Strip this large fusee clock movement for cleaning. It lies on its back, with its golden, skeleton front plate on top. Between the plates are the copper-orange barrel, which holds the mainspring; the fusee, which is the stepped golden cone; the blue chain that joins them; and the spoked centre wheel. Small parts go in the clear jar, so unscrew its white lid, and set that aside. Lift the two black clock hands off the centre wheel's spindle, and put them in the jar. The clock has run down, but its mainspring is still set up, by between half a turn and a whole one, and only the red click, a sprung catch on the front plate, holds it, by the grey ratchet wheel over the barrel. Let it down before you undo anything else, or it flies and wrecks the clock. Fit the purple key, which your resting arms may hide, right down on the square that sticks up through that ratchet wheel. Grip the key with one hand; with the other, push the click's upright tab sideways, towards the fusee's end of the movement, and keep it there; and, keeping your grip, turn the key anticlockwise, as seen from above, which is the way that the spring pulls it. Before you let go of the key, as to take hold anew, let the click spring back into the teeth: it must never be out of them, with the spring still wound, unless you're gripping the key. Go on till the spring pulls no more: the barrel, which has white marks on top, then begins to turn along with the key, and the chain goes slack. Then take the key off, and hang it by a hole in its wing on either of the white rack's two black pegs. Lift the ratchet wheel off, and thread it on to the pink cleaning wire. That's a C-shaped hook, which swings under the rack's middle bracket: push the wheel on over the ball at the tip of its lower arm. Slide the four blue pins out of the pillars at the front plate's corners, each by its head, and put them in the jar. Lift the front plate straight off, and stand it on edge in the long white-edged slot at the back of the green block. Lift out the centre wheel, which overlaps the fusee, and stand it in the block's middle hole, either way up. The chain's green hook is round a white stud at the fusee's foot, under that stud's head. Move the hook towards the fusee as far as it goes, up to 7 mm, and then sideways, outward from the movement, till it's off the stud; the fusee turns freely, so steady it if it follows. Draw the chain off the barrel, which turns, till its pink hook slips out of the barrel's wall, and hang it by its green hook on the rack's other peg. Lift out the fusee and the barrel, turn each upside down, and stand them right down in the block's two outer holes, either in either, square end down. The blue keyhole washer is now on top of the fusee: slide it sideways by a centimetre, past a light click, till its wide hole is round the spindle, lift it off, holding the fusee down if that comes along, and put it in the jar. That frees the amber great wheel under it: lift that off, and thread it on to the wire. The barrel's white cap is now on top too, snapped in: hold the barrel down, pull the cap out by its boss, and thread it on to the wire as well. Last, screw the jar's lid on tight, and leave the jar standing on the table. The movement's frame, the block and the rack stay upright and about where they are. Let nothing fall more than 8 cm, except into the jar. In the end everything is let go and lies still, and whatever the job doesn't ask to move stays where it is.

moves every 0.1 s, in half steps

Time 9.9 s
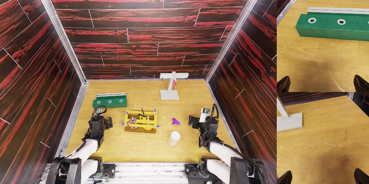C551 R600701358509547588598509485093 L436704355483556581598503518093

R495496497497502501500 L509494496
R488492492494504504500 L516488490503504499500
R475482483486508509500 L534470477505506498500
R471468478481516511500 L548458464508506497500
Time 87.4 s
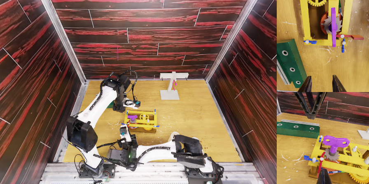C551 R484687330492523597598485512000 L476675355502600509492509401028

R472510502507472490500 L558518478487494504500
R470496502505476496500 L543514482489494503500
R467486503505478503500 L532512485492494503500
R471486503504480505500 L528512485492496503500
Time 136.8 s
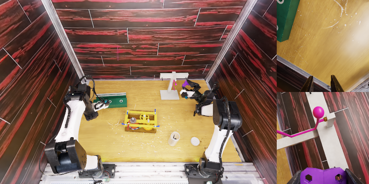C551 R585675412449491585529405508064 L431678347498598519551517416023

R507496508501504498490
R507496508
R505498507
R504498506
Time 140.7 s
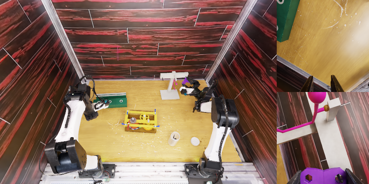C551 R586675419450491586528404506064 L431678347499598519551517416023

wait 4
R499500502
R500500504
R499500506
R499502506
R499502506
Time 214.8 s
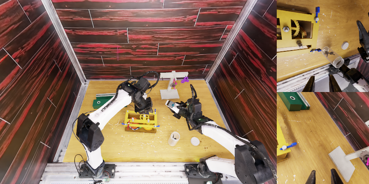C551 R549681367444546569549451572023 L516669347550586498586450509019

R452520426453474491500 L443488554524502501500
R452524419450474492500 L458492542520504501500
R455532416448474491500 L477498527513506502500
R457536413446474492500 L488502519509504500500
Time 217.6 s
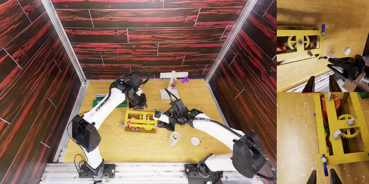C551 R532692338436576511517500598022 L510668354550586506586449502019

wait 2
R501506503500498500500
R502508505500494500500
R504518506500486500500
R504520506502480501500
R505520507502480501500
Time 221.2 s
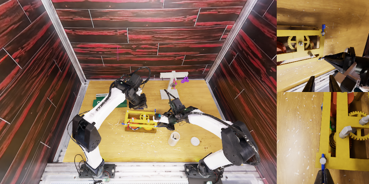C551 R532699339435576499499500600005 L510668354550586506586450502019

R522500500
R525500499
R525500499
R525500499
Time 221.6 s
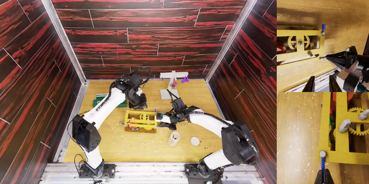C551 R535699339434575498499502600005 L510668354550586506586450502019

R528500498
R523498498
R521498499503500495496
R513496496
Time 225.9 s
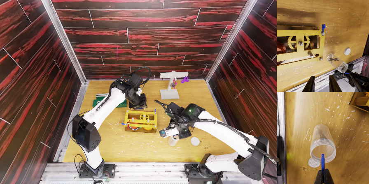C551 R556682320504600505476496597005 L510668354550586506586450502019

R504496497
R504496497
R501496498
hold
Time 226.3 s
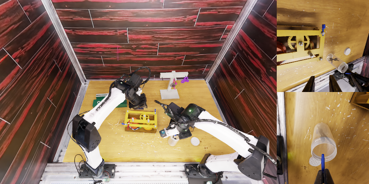C551 R557682320505600506477496597005 L510668354550586506586450502019

hold
hold
hold
hold
hold
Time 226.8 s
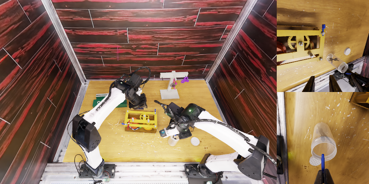C551 R557682320506600505478496597005 L510668354550586506586450502019

hold
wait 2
R501502503 L496502498497496501500
R501506503 L492504498496492500500
R502516505 L482512495490482502500
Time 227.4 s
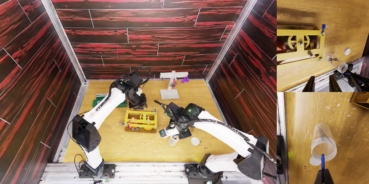C551 R557682320506600505478496597005 L510668354550586506586450504019

R502526505 L472520493485472503500
R504534506 L459528488479462505500
R504540506 L450524488478454504500
R503532508 L446516488480450503500
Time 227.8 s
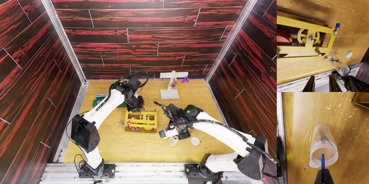C551 R557685320506600505478496597005 L505673351546589502586455525019

R503526508 L446512491480448503500
R504520506 L446516491480446503500
R504516505 L448520491478446504500
R505512503500498500516 L447524489478446504500
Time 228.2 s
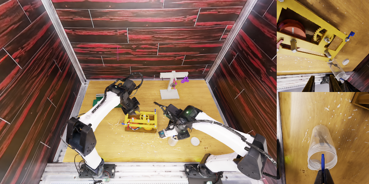C551 R556687321505600506478495597006 L498677350544590502577461551019

R505512503500498500516 L448522487477446506500
R506512501498500499512 L446524486477446506500
R506512501 L445524485477446506500
R506504501 L444528482477446506500
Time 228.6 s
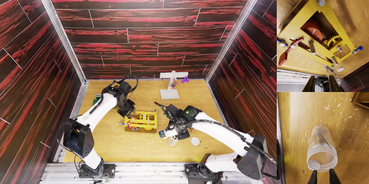C551 R557688321506600506478496597020 L491681348541591501562471573019

R502496501 L445528481477448506500
R500484500 L447530482477448506500
R501474498 L448532483476448508500
R501466498 L448534483476450508500
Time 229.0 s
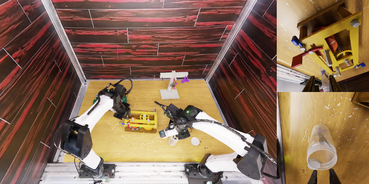C551 R557686322506600506478496597020 L484686346538592498543484589019

R501464498 L455532483478454507500
R502470496 L459526484482460504500
R502476496 L465522484487468504500
R502482496 L472516485489474503500
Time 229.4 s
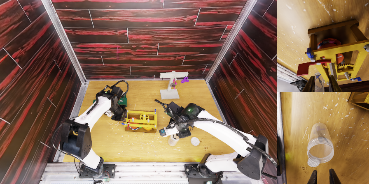C551 R557683322505600506478495597020 L479690345537593497526493596019

R502486496 L476514485491478504500
R502488496 L476514485491480504500
R501488498 L476514485493482505500
R501488498 L476514485493482505500
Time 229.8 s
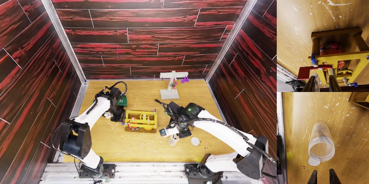C551 R557682321506600505478496597020 L477692345536593496518497598019

R500488500 L477514484493484505500
R500490500 L480510486494488504500
R500492500 L484506487496492503500
R501496498 L487502486498494504500
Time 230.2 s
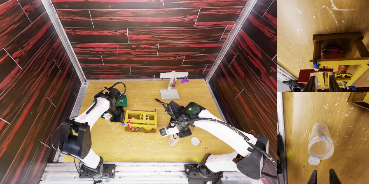C551 R557681321506600506478496597020 L476693345536593496513499599019

L488502487498496504500
L488504485
L488502485
L490502488
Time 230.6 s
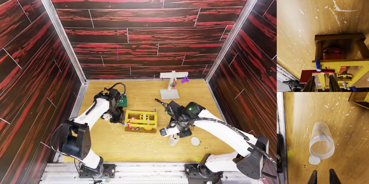C551 R557681321506600505478496597020 L476693344536593496513499599019

L492500494
L496502495
L496502494
L498502495
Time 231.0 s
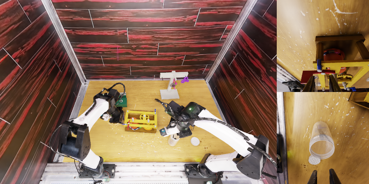C551 R557681321506600505478496597020 L475693343535593497512499599019

hold
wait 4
L500504500
L500508500
L498514499
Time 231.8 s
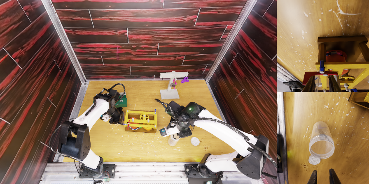C551 R557681321506600505478496597020 L475694342535594495512501599019

L499518502
L499518506
L500516509
L501516512505500498500
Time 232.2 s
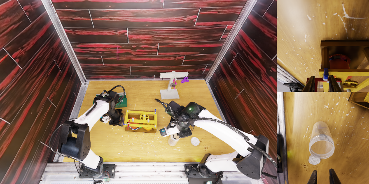C551 R557681321506600505478496597020 L474697341535594494511503599019

L501516512505500498500
L503514511
L503510513
L503506513
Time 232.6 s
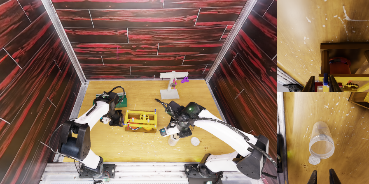C551 R557681321506600505478496597020 L474699341535594494511502599019

L503504511
L502504510
L502504510
L503502508
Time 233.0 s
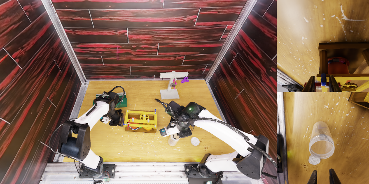C551 R557681321506600505478496597020 L474699342535594496511501599019

L502502505
L501504503
hold
hold
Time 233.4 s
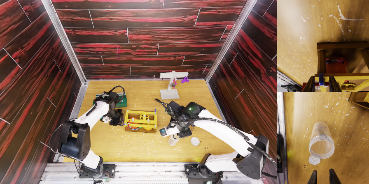C551 R557681321506600505478496597020 L474699342535593497511499599019

hold
hold
hold
hold
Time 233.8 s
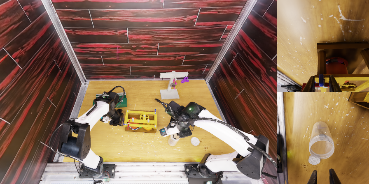C551 R557681321506600505478496597020 L474699342535593496511500599019

hold
L501500498500500500481
L501500498500500500481
L500500500500500500494
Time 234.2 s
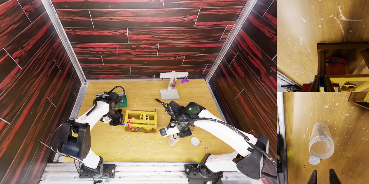C551 R557681321506600505478496597020 L474699342535593496511500599005

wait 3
L498500499
L496500500
L489500499
L484500501
L479500501
L477498502
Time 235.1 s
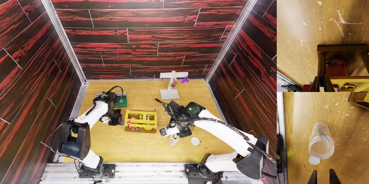C551 R557681321506600505478496597020 L472699343536593496510500599005

L478498500
L479498501
L482498500
L486498497
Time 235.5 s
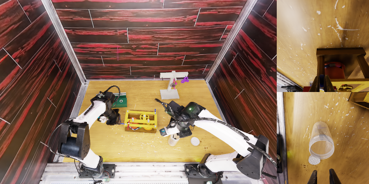C551 R557681321506600505478496597020 L469699344536593497510499600005

L488498496
L491498495
L494498495
L496498494
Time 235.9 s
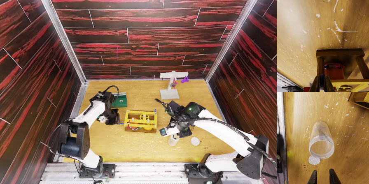C551 R557681321506600505478496597020 L468699344536593497511499599005

L498498495
L496498494
L497498496
L499498497
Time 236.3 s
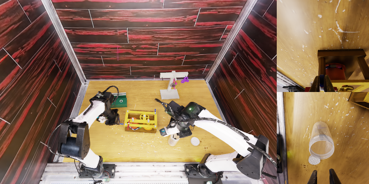C551 R557681321506600505478496597020 L468699343535593496511500599005

hold
hold
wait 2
R507498504500504500500 L499494502
R513498505500508500500 L496492503
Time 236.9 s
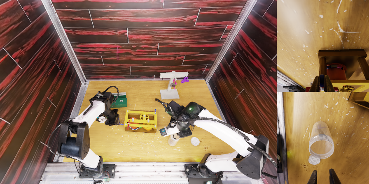C551 R558681322506600505479496598020 L468699343535593495511501599005

R534492513500518500500 L492480503
R550488517500528500500 L488468505
R570482520500538500500 L500450504506504501496
R580478519502542501500 L513436500512510504496
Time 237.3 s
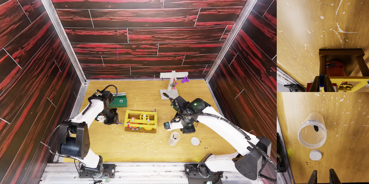C551 R566680326507600504496496600020 L466696343535594495511501599005

R559480508502530501500 L515446497510510503496
R554482505500528500500 L535444489512514506496
R554482505498528499500 L550444485516518508496
R554484508497530501500 L556446486518518509496
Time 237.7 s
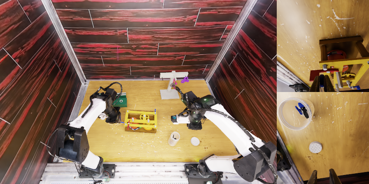C551 R576677330507600504515495599020 L472689341531595497521496598005

R556484509497530501500 L560444488520516508496
R553486507497528501500 L562446489521514511496
R553488507496528500500 L567448487523514512496
R550490508496526500500 L573450488525516513496
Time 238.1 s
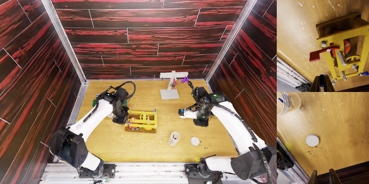C551 R585675333508600504533494594020 L483683338526597502534489593005

R546492508496524500500 L573454490528516512496
R540492505496522500500 L567458492526514511496
R529494501496516500500 L568466494526514511496
R519496498496510500500 L574472495527514514496
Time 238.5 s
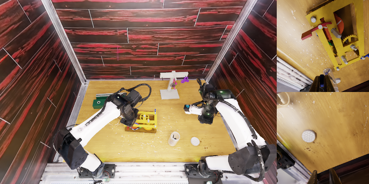C551 R592673335508600503545494589020 L495677334521597510547481586005

R513498496496506500500 L571480498525512513496
R507500495496504500500 L573484497525514513496
R504500493 L575486498528514512496
R499500493 L571486498526514511496
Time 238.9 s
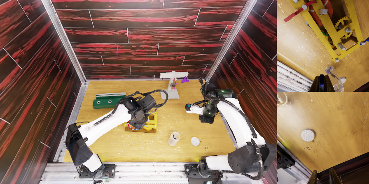C551 R593673336508600503547494588020 L507676331516597518559476577005

R500500491 L576488496527516509496
R499500493 L580490498529518510496
R499502493 L575492498527516509496
R501502494 L578496497529518510496
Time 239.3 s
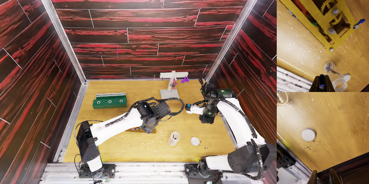C551 R593673335508600502547495588020 L519676328512596526569473567005

R500500496 L581498496529518510496
L575496498528518507496
L579500495529520510496
L581504495530522511496
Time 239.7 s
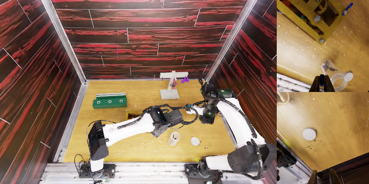C551 R593673335508600501547495588020 L530677326510593535578471556005

L581502496529522510496
L581506492529524510496
L574506495527522509496
L570504495527520509496
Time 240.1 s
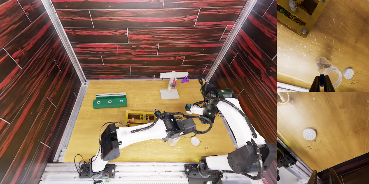C551 R593673335508600501547495588020 L542680324509590543585470543005

L553502498521516506496
L544500498520514506496
L538498499518512505496
L540496500518512505496
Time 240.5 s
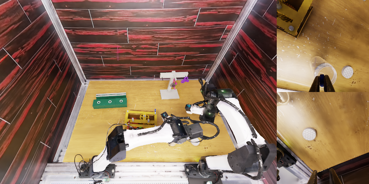C551 R593673335508600501547495588020 L548681323510587549589470535005

L538500497516510504496
L530502498513510505496
L528502498512508504496
L522498500511506501496
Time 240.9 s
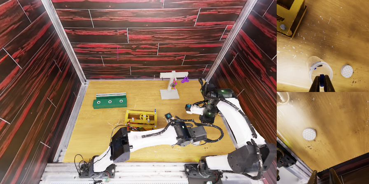C551 R593673335508600501547495588020 L551682322509585551591471531005

L523498498511506501496
L524500497511508501496
L527500496511508501496
L522500496511506501496
